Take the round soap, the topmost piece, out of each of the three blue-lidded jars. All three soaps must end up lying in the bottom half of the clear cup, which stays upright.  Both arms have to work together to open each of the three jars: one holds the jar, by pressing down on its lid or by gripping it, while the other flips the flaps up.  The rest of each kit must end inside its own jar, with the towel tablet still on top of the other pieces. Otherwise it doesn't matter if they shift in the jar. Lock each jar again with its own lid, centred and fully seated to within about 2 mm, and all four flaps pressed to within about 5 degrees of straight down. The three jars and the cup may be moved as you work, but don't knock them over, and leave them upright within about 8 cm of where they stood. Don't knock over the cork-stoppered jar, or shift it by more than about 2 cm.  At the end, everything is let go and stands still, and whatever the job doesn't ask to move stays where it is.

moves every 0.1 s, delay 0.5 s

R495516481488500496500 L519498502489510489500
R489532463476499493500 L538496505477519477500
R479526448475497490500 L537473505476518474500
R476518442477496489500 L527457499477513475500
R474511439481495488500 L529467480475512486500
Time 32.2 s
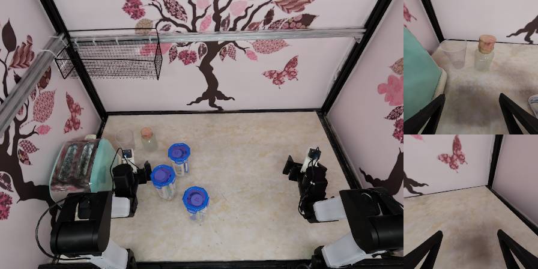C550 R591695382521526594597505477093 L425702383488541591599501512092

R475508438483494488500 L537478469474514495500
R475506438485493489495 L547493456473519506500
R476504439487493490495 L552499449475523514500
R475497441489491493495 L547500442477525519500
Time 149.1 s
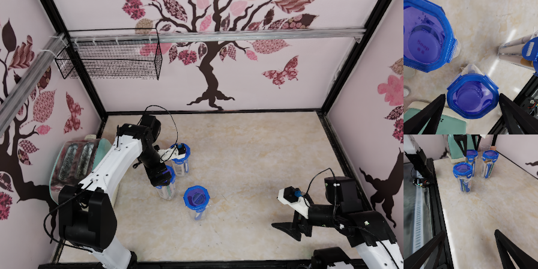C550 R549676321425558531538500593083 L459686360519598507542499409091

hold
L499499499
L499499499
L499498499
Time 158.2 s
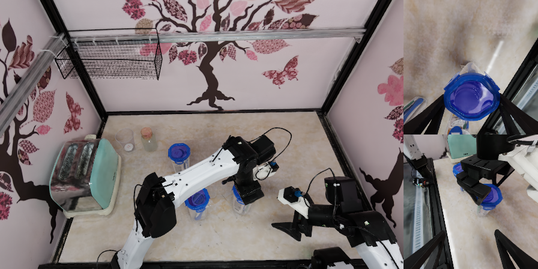C550 R549676321425558531538500593083 L531686343518598506536500407086

R496500510504499506500 L502505502
R495501510503499507500 L502507502
R495502511503499508500 L500508500
R494503511503499509500 L499509499500501501490
R494504511502499509500 L499506500500501500514
R494503511503499509500 L500505500500500500507
R494503512503499509500 L498505499500501501505
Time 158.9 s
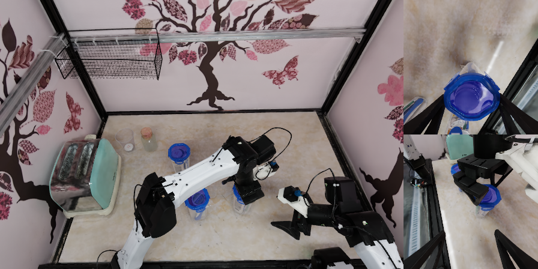C550 R549677323424556533539499592083 L531686343518598507536500407086

R495503512503499509500 L495508497498501503500
R495502512503499509500 L491510495496500506500
R496502511503499509500 L488509492495500508500
R496502511503499509500 L486501490495501509500
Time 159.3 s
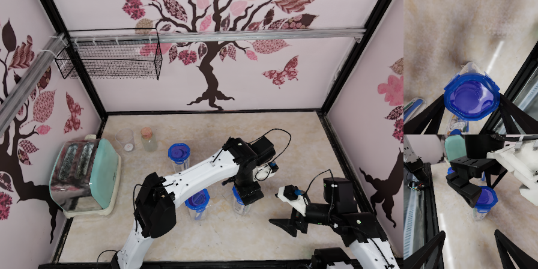C550 R548680326422552534540500592083 L531687343518598507536500407088

R496502511503499508500 L485495490494501509500
R495502511504498508500 L496486495495496504500
R495502510505498507500 L508481500495491499500
R496502510505499507500 L513491500490482495490
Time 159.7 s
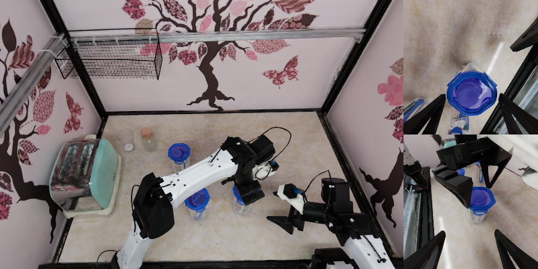C550 R548683329419546536541501591083 L531685343519598508536500407091

R496502510506499506500 L513505499484475494490
R496502509506499506500 L508521496477469494464
R496502509506499506500 L509523499474464493469
R496501508506499505500 L509526501472462491460
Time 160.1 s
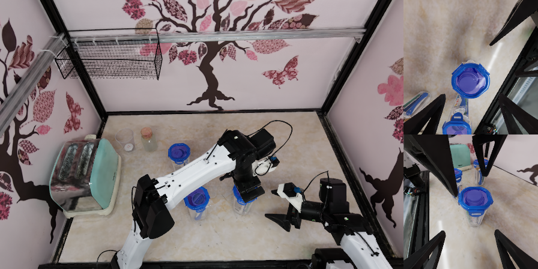C550 R548686332417542537541502591083 L530675342521597509538500407091

R495501508506498505500 L509523501472461490470
R495501506505498504500 L508523500473463491460
R495503505504498504500 L508520500475465491473
R496504502502498504500 L503524498478472494490
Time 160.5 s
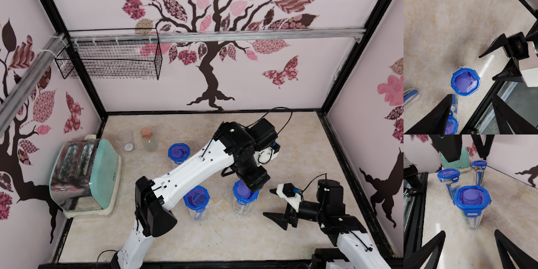C550 R547689335416537538542501591083 L534668343531595506557487419060

R495506499500498503500 L497530496481478498500
R495503498500498503500 L497525498486486500500
R496500498500498503500 L500518499491492500500
R496497498501498502500 L502511500495496500500
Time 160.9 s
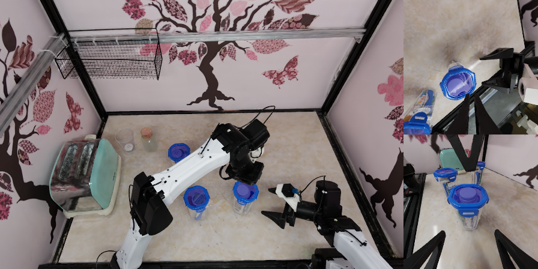C550 R547692337415534540542499591083 L535674343537593497580466451005

R497497498501498502500 L501512499496498501500
R497498497 L499512499496499501500
R497498497 L499512498496500501500
R497498497 L498512498496500502500
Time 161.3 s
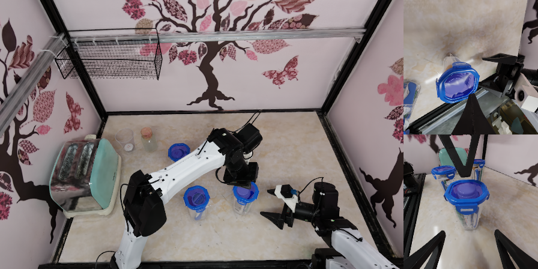C550 R547695337415534540543501590083 L533678342541591492587458475000

R497498498 L498509499497500502500
R498499499 L499507500
L499508500
L499508500
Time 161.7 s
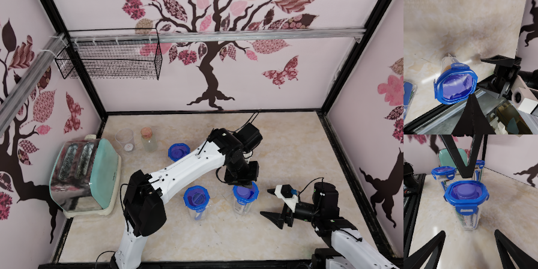C550 R546695338414533540542501591083 L534679342542590491587457478000

L499507500
L499507500
L499506500
L499503500
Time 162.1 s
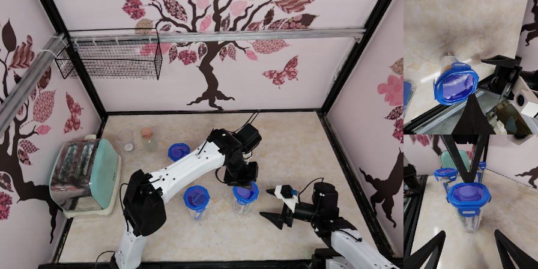C550 R546694337413532539541501591083 L534679342542590490587456479000

hold
hold
hold
hold
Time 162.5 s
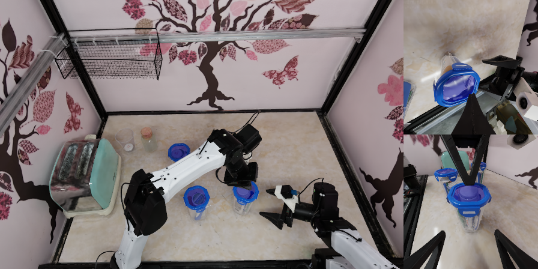C550 R546694337413531539541501591083 L534681342542590489588457479000

R495496508502502500500 L501501502501500499500
R490493517504505500500 L503502503502501498500
R486493519505505500500 L503505504
R486495520504506500500 L503505504
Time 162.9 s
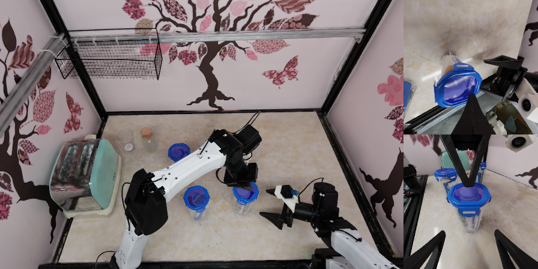C550 R546694337413532539541501591083 L534681342541591488588458480000

R486496520503505500500 L503505504502501498500
R485495519504505500500 L503505504502501498500
R484498515502503500500 L503506503502501498500
R483498512502501499500 L502507503502501497500
R489496513502502500500 L498509500502501498500
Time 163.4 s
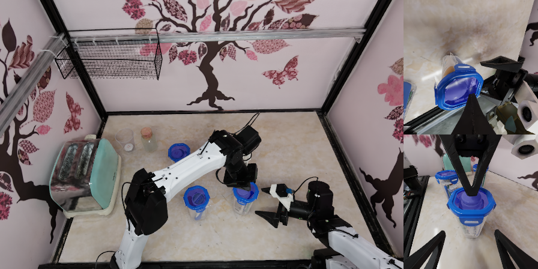C550 R541694338412531537539501592083 L533683342541591488588458480000

R494492512503502500500 L492513497501501501500
R497491509504502501500 L492512497501501503500
R498490509504502501500 L493512498500501504500
R499491508504502501500 L493511498500501504500
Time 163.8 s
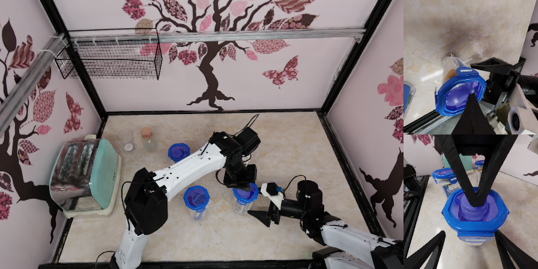C550 R535697339412533535538503593083 L534685343541590488588457480000

R499491508504502500500 L492512497500501505500
R500492508503502500500 L492512497500501505500
R500494507503501500500 L492512497500501505500
R501497504 L493511497500500505500
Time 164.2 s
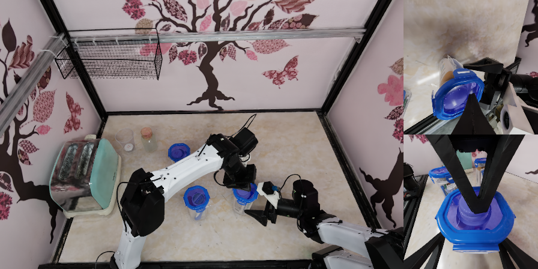C550 R533698340412534535538504592083 L534685343546588489586453480000

R501499502 L493511498500500505500
L493511498500500505500
L493511498500500505500
L493511498500500505500
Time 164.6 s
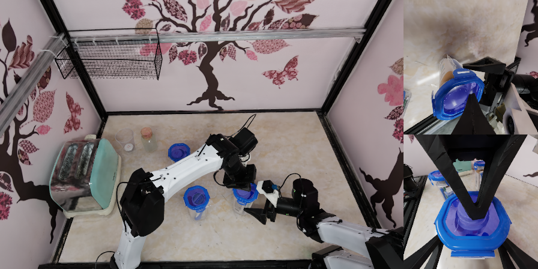C550 R533696341412532536538502592083 L534685343546588489586453479000

L493511498500500505500
L493511498500500505500
L493511498500500505500
L493511498500500505500
L493511498500500505500
R500501499500500500488 L493511498500500505500
R500501499500500500488 L493511498500500505500
R500501499500500500493 L493511498500500505500
L493511498500500505500
L493511498500500505500
L493511498500500505500
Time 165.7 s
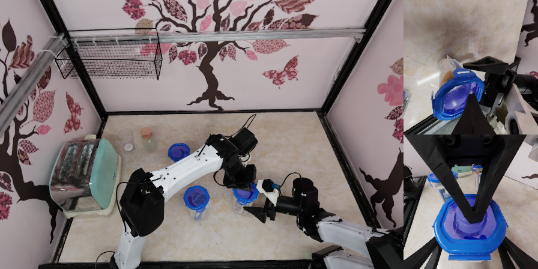C550 R533695342412532536539501592081 L534685343546588489586453479000

R501503499498500499500 L493511498500500505500
R501505498497501499500 L493511498500500505500
R502506497495501498500 L493511498500500505500
R502505496494501498500 L493511498500500505500
R502494499497501499500 L493511498500500505500
R500483502501501501500 L493511498500500505500
R499484502 L493511498500500505500
R499492501 L493511498500500505500
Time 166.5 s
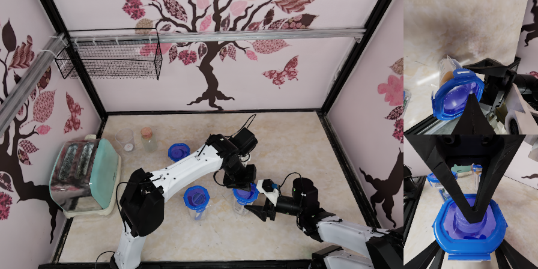C550 R533696342413532537539501592072 L534685343546588489585453479000

L493511498500500505500
L493511498500500506500
L493511498500500506500
L493511498500500506500
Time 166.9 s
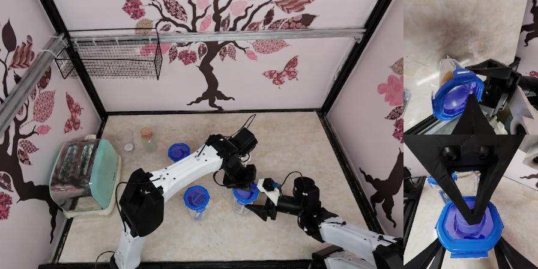C550 R533693342413532538540500592072 L534685343546588489585452479000

L493511498500500506500
L493511498500500506500
L493511499500500506500
L492511499500500506500
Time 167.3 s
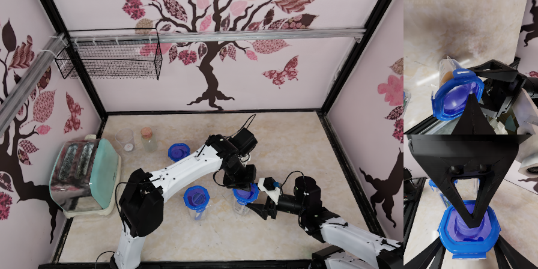C550 R533691342413531538540500592072 L534685343547588489585452479000

L493511499500500506500
L493511498500500506500
L493511498500500506500
R500501501 L493511499500500506500
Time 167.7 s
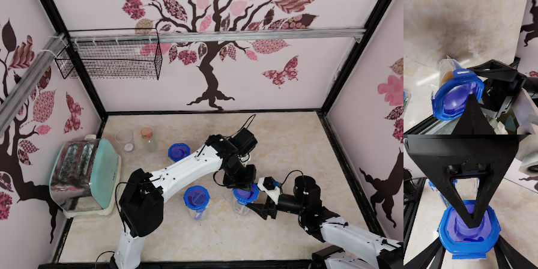C550 R533692342413532538540501592072 L534685343547588489585452479000

R500502501 L493511499500500506500
R500502501 L493511498500500506500
L493511498500500506500
R500499501502500500521 L493511498500500506500
R500499500502500500521 L492511499499500506500
R499499499502499500513 L492511499500500506500
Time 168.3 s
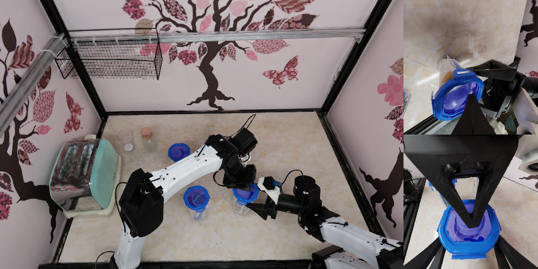C550 R533692342413532537540502592072 L534685343547588489585452479000

R499499498 L493511498500500506500
R499499498 L493511498500500506500
R499500498 L493511498500500506500
R499500498 L493511499500500506500
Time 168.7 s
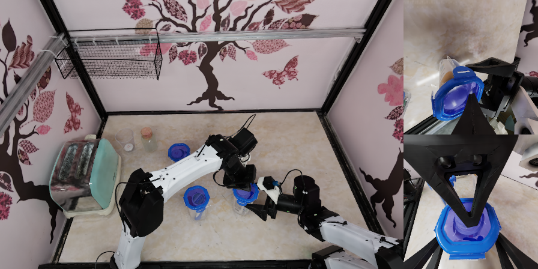C550 R533693343414533538541503591085 L534685343547588489585452479000

R499500498 L493511499500500506500
R499500498 L493511499500500506500
R499500498 L493511498500500506500
R499500498 L493511498500500506500
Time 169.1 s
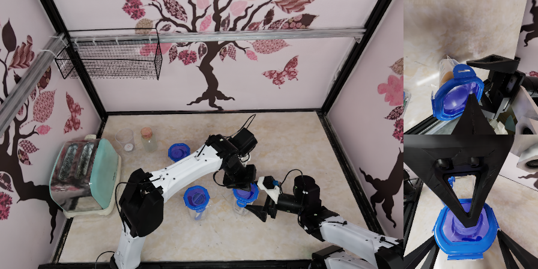C550 R533692343414533539541502591092 L534685343547588489585452479000

R499500498 L493511498500500506500
L493511499500500506500
L493511499500500506500
L493511499500500506500
L493511498500500506500
L493511499500500506500
L493511499500500506500
L493511499500500506500
R499504500501500501500 L493511498500500506500
R499507500502500501500 L493511498500500506500
R500512499500500500500 L493511499500500506500
R502514500498501499500 L493511499500500506500
R503507503499503499492 L493511499500500506500
R503502504500503499492 L493511498500500506500
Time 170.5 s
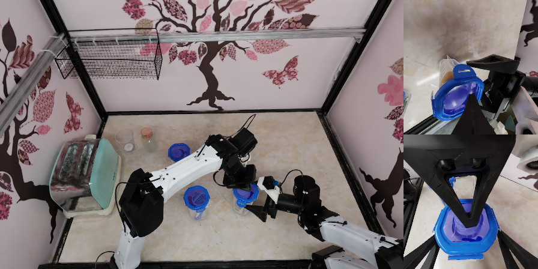C550 R533692343414533538541501591092 L534685343547588489585452479000

R504500504501503499494 L493511499500500506500
R504501504500504499500 L493511498500500506500
R504501504500504499500 L493511499500500506500
R504502505500504499500 L493511498500500506500
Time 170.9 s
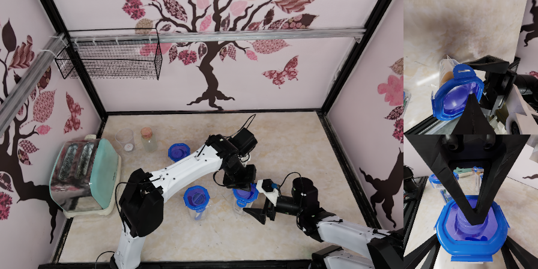C550 R532695342412532535538502592090 L534685343547588489585452479000

R504503504500504499500 L493511499500500506500
R504503504499504499500 L493511498500500506500
R504504504499504499500 L493511499500500506500
R504503504499504499500 L493511499500500506500
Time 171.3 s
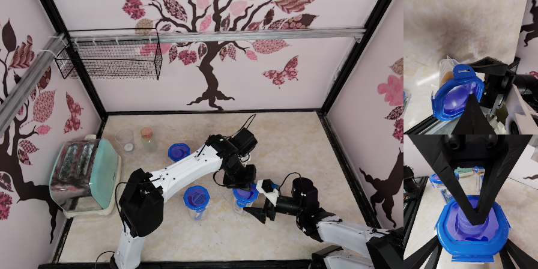C550 R532695342412531535538502593084 L534685343547588489585452479000

R503503504499503499500 L493511499500500506500
R502501503 L493511498500500506500
R501500502 L493511498500500506500
L493511499500500506500
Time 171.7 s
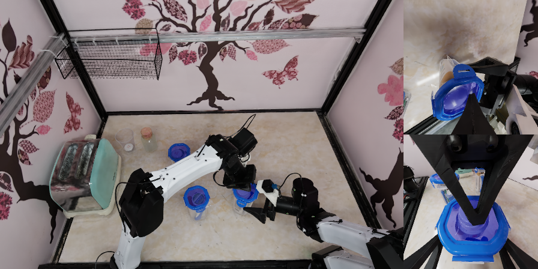C550 R532695342412531536538501593084 L534685343547588489585452479000

L493511499500500506500
L493511499500500506500
R500500500500500500488 L493511498500500506500
R500500500500500500488 L493511499500500506500
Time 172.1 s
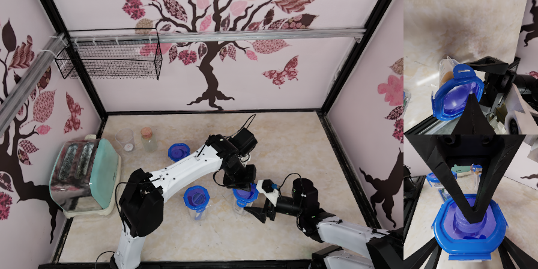C550 R533695342413532537540501592084 L534685343547588489585452479000

R500500500500500500493 L493511499500500506500
L493511499500500506500
L493511498500500506500
L493511498500500506500
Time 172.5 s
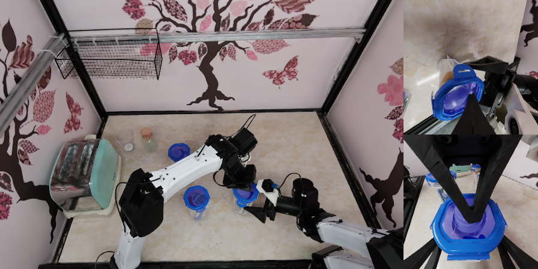C550 R533696342413532538540501592081 L534685343547588489585452479000

R500502499498500500500 L493511498500500506500
R501504498497500499500 L493511499500500506500
R501505496496499498500 L493511499500500506500
R501504495495499498500 L493511499500500506500
R499491499499499500500 L493511498500500506500
R498479502503499501500 L493511499500500506500
R497481503504498502500 L493511499500500506500
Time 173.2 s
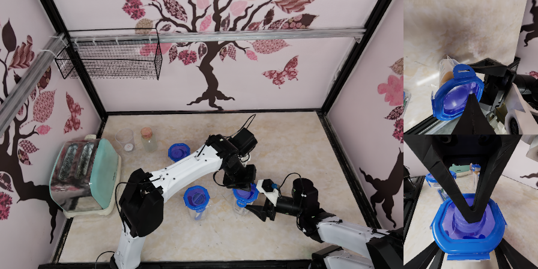C550 R533696342413532538540502591072 L534685343547588489585452479000

R497486502503498501500 L493511499500500506500
R498496500 L493511498500500506500
R498498500 L493511499500500506500
R498496501 L492511499500500505500
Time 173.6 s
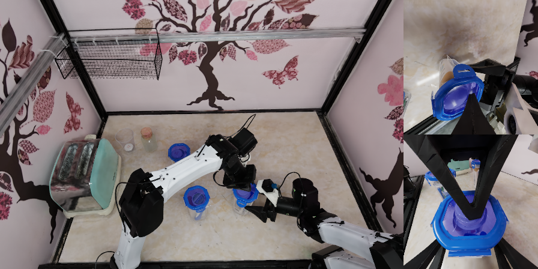C550 R533696342414535537541503591072 L534685343547588489585452479000

R498495501 L492511500500500505500
R498496501 L492511500499500505500
R498497500 L493510499499500505500
R499498500 L493511498499500506500
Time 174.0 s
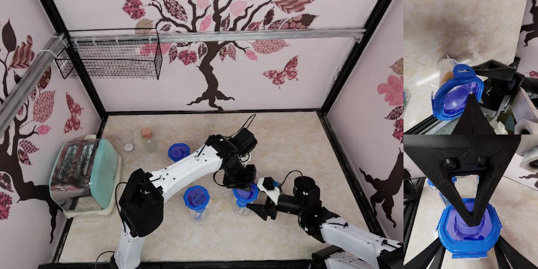C550 R533693342414533538541502591072 L534685343547588489585452479000

L493511498499500506500
L493510498499500505500
L493510499499499505500
L493510499499499505500
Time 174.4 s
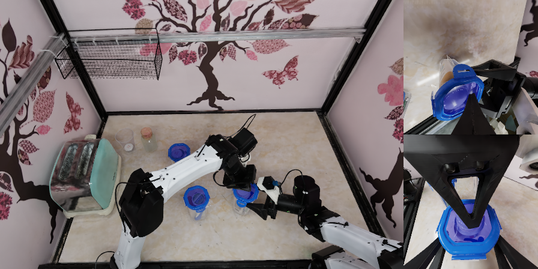C550 R533692342413533538541502591072 L534685343547588489585452478000

R500500500 L493511498499500505500
R500502500 L493510498499500505500
L493510498499500506500
L493511498499500506500
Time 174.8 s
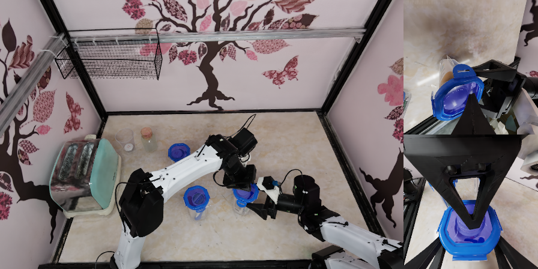C550 R533692342413533537540502592072 L534685343547588489585452478000

R500501500501500501520 L493510498499500505500
R501501500501501500520 L493510499499499505500
R501502499500501500512 L493511498499499506500
L493511498499500505500
L493510499499499505500
L493510499499499505500
L493510499499499505500
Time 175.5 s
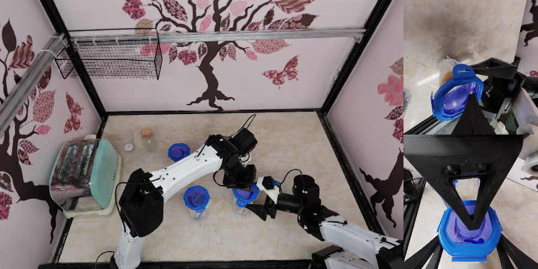C550 R532692343413533537539502592085 L534685343547588489585452478000

L493510499499499505500
L493510499499499505500
L493510499499499505500
L493510499499499505500
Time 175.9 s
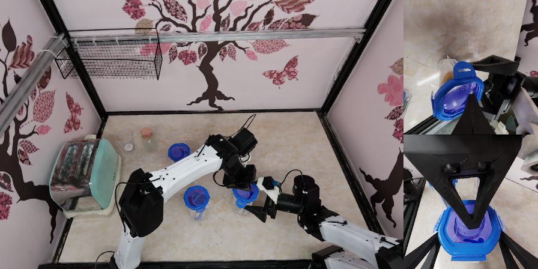C550 R533692342413532537539501592091 L534685343546588489585452478000

L493510499499499505500
L493510499499499505500
L493510499499499505500
L493510499499499505500
L493510499499499505500
L493510499499499505500
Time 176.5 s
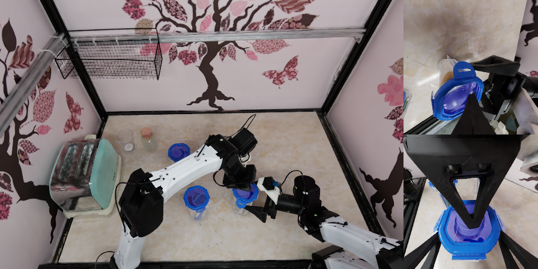C550 R533692342413532537540500592091 L534685343546588489585452478000

L493510499499499505500
L493510499499499505500
R500504500500499500500 L493510499499499505500
R500507500501499501500 L493510499499499505500
R499513494498497500500 L493510499499499505500
R499517488496494499500 L493510499499499505500
R505515477494490499500 L489512496497499507500
R511516467492487499500 L485513493496499509500
R525514467487494500500 L487505493496499509500
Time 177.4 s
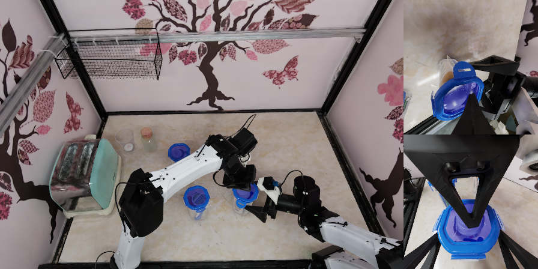C550 R533692342413532538540501592091 L534685343546588489585452478000

R535511469482502501500 L488497493496499509500
R535498478478509501500 L498486512506499506500
R528487482475511501500 L510476530517500500500
R519472490474512499477 L509466528532502497514
